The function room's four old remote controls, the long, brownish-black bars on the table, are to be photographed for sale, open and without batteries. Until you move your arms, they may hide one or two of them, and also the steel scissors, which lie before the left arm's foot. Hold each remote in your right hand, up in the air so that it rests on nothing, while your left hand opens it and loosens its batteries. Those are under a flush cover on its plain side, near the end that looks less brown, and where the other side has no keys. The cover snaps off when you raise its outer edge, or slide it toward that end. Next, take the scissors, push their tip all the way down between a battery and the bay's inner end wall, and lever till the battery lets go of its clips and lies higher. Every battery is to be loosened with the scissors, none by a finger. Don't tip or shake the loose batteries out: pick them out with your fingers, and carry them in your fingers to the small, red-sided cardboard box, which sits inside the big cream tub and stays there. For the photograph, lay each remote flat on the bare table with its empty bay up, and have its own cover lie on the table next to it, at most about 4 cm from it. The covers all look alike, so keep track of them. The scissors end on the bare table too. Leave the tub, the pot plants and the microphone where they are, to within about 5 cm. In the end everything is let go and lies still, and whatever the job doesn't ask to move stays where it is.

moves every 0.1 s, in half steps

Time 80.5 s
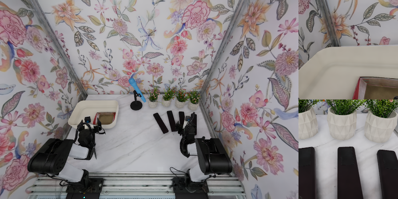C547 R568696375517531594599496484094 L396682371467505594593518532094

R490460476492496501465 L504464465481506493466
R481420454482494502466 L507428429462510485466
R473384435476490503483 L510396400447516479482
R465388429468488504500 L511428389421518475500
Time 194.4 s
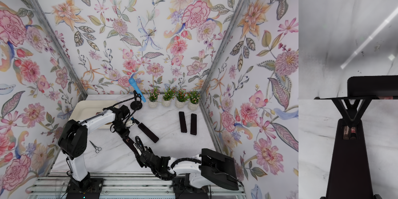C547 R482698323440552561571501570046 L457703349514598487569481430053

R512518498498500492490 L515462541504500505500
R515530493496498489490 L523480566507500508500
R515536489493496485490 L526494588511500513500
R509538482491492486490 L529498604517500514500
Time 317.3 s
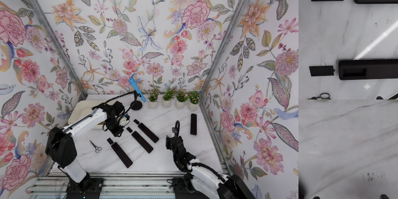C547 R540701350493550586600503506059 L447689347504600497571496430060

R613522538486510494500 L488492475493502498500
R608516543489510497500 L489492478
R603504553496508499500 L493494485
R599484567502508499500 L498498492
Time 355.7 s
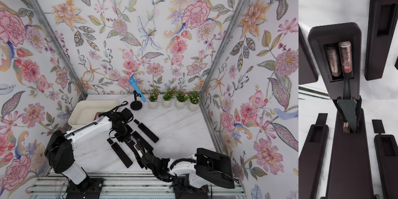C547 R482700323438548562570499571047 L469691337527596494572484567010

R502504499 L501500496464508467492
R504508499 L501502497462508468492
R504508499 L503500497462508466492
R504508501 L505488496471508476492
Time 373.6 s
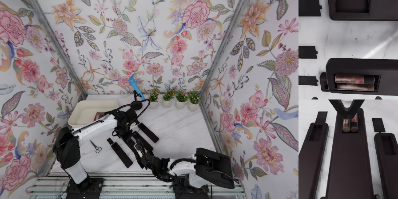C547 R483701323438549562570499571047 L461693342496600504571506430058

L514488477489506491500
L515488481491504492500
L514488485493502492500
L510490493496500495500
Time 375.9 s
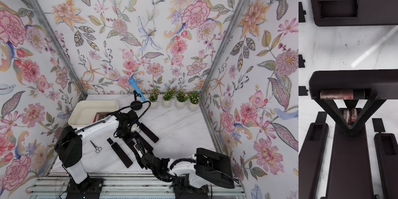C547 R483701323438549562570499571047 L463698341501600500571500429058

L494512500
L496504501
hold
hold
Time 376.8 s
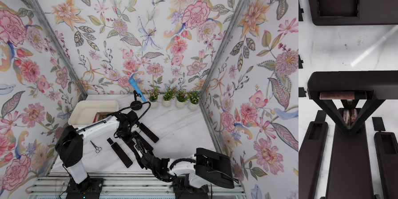C547 R483701323439550562570499571047 L463699341501600500571500429051

L498498501500500500490
L500498500500500500490
L502498499499500498490
L502498499499500498495
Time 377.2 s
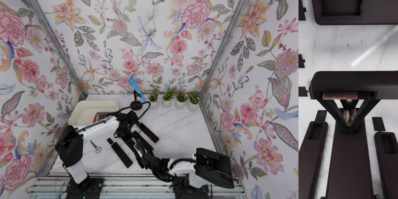C547 R483701323439550562570499571047 L463699341500600500571500430044

L501498497499500498495
L502484499500500500495
L502472499500500500505
L500444500
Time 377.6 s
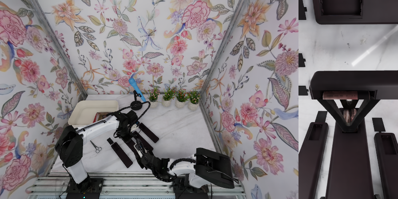C547 R483701323439549562570499571047 L463699341500600500571500430044

L500418500
R504504499 L467422529505486496500
R504506499 L430436552509474495500
R506506498 L395462571513460496500
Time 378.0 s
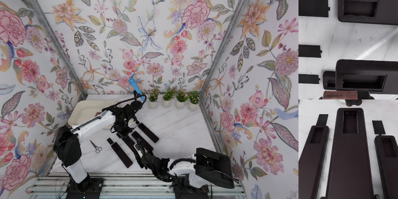C547 R482700323438548562570500571047 L459690345500600501576501435044

R503506497 L388472584519458494500
R503506497 L391482587523458493500
R506508498 L393488593525460492500
R504508499 L393490599527460493500
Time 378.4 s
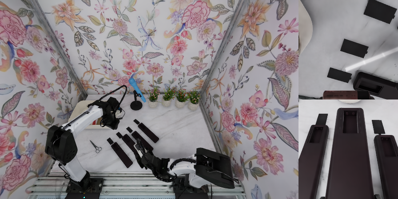C547 R482700323438548562570499571047 L439689358502600507591501458044

R504506499 L395488605527460493500
R502504499 L396490607527460493500
L397494613527458493500
R482520523 L402506615527458493500
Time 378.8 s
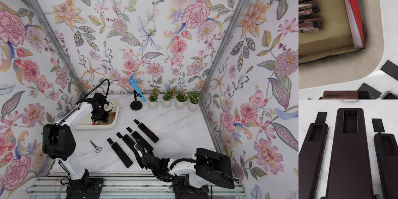C547 R483701323439549562570499571047 L420690371501599516598502482044

R461536544498500501490 L406516614527458493500
R461556542 L434548590523470495500
R466558525500496506490 L460576572522480497500
R472544505501492510490 L488592548518490498500
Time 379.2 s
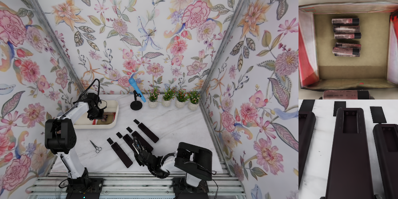C547 R480712329443553562572497569047 L406700383499597524600501502044

R477534499502492512490 L498600534512496498500
R485524499502494512490 L501578535515498500500
R489520499503496510490 L501554537515500500500
R495514497502496508490 L501522535516500499500
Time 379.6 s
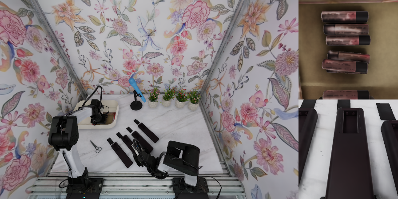C547 R477716329440550562572499570047 L406714383499597524600501503044

R499510496501496504490 L502504533515500500500
R503508495 L502498525510500499500
R505510494 L502498518508500499500
R506512494 L502500514
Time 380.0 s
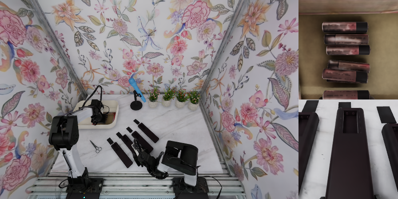C547 R477715329439548563572500570047 L406714385498596528600501503044

R506514494 L502500514
R506514494 L503500510
R503510495 L502500506
R501504497 L503502503
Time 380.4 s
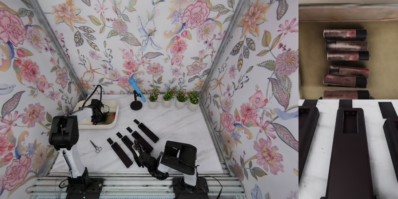C547 R478717328439549562571499571047 L406714387498595530600501503044

hold
hold
hold
hold
hold
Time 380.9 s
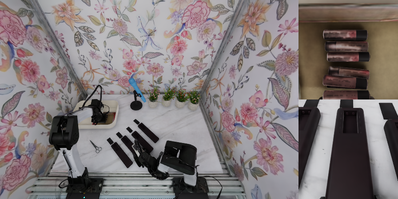C547 R477717328438549561570500571047 L406714387499595530600501503044

R501502502500500500514 L502500499500500500517
R501502502500500500514 L500498500500500500517
R500470500500500500513 L500458500500500500512
R501442497 L499418498
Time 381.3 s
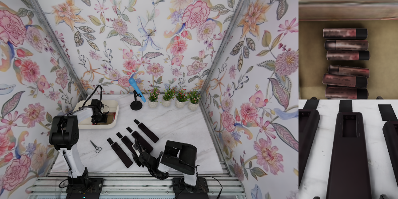C547 R477715329438548562571500571059 L406713386499596528600500503060

R504408499497500497500 L500380500
R504392501494500494500 L501350502
R515390508483500480500 L498342480508500499500
R529394512474498464500 L495350458511502501500
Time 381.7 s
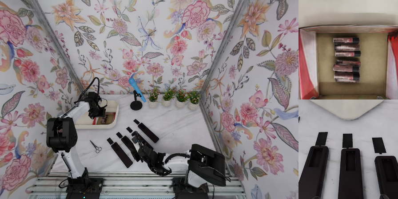C547 R475692332436544563571504570059 L406695388499595532600500503060

R543398509466498454500 L489370426515502500500
R553406502460496446500 L483380413521504502500
R563420493454494441500 L477394402528504502500
R570422488453494439500 L477402400528506502500
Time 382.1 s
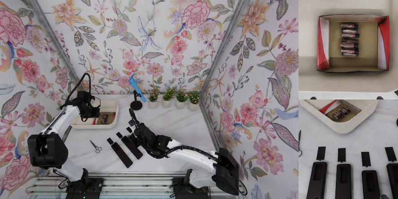C547 R477665339443558558572503569059 L404678375499591542600499504060

R572420483452494442500 L478406406530508503500
R571422479451492440500 L480406412532508502500
R564468471459492450500 L489436438522508503500
R557510461469494462500 L495464466513508502500
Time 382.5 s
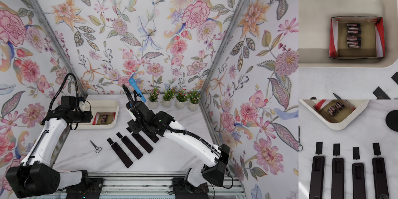C547 R481647342453574549573501569059 L401665363499583555600499503060

R552546452475494468500 L501490489503508503500
R537536463483496478500 L498502494
R523522474487496485500 L496496495
R519516479490496488500 L496496495
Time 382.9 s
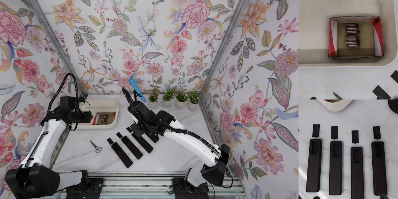C547 R485651339459581542572500570059 L401665362500583556600499501060

R514510483493498492500 L497496497
R508504491 L499496496
R503498497 L499496498
R500496500 L499496498
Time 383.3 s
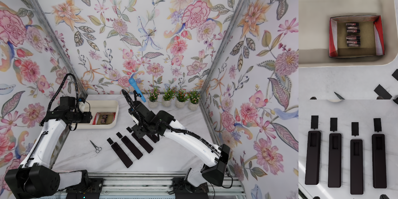C547 R487653337462584540571499570059 L401665362500583555600500500060

R498494501 L499496498
R497494503 L499496498
R497492503 L499496498
R497492503
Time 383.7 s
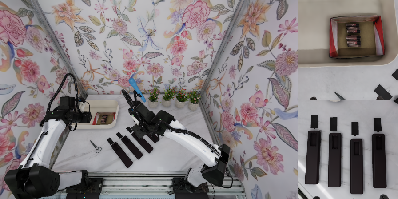C547 R487653337462584540571499570059 L401664362500583556600500500060

R497494503
hold
hold
hold
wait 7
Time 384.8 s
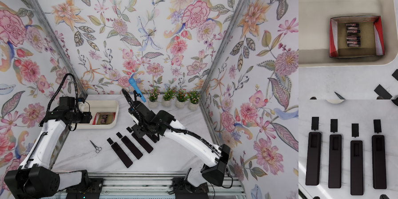C547 R487652337461583540571499570059 L401664362500583556600500500060

hold
hold
hold
hold
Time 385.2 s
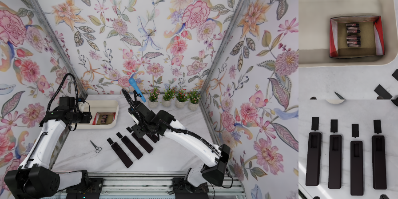C547 R486652337461583540571499570059 L401664362500583556600500500060

done
